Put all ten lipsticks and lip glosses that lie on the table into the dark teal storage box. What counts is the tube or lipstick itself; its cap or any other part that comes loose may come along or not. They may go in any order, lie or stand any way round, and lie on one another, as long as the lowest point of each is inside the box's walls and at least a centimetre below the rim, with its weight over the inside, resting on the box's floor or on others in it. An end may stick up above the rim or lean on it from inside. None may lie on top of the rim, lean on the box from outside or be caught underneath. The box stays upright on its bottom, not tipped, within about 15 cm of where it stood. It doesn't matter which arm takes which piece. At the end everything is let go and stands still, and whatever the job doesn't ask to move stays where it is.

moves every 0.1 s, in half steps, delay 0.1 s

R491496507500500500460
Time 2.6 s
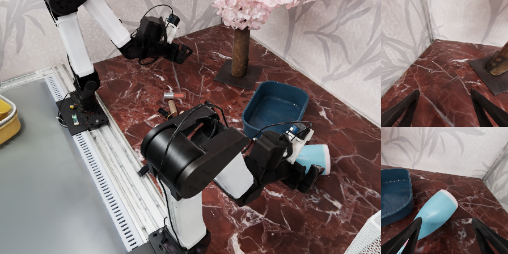C545 R574658380581532549556486418093 L493661515558540570577501436093

R482494513500500500460
R470490519500502500464
R460482524502502498485
R458480523496502501492
R461484518489502504500
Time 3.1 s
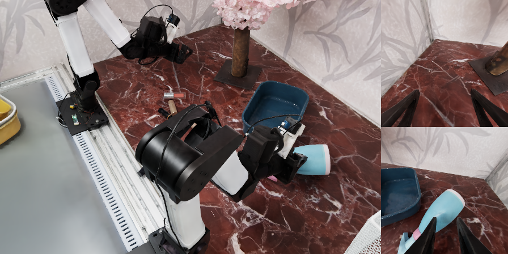C545 R568657385579533551558484420039 L493661515558540570577501436093

R463490518474498508500
R464490520464494510500
R462490524457490513500
R458498519451486514500
R455510515446482517500
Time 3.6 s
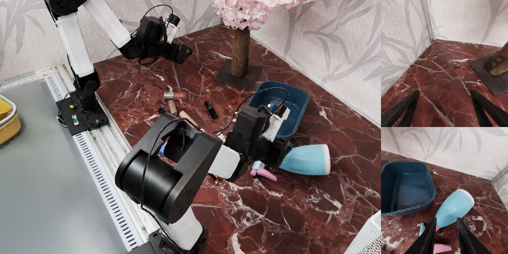C545 R560654391573546550565475428039 L493661515558540570577501436093

R452516510444480517500
R450514510446476517500
R447514512448474518500
R447520514448472520500
R445524515450468522500
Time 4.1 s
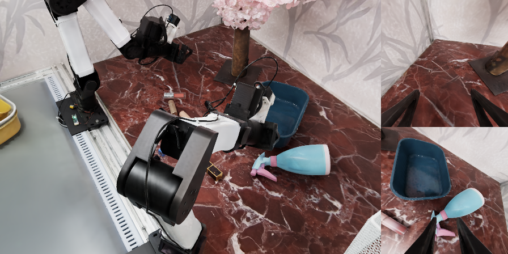C545 R552654397560567544578464448039 L493661515558540570577501436093

R442524517452466522500
R443522515454464523500
R441522516458460523500
R441522516460460524500
R439522516462458524500
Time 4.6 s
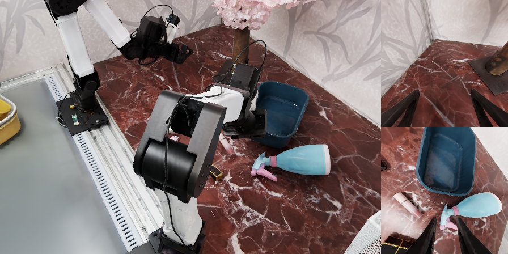C545 R543658403540585535591466478039 L493661515558540570577501436093

R438522518463456526500
R441524516467454527500
R441526515469454529500
R441532513471452530500
R443534511473452530500
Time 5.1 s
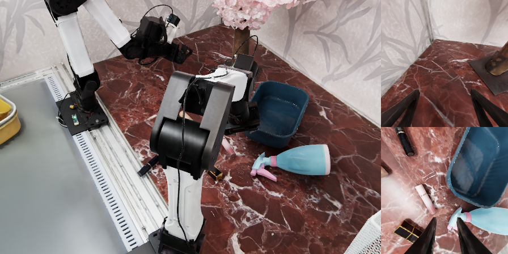C545 R536663407521594526597477504039 L493661515558540570577501436093

R455524505480464523500
R464524500482466521500
R470520499487470520500
R476522500487470520500
R480520499489474518500
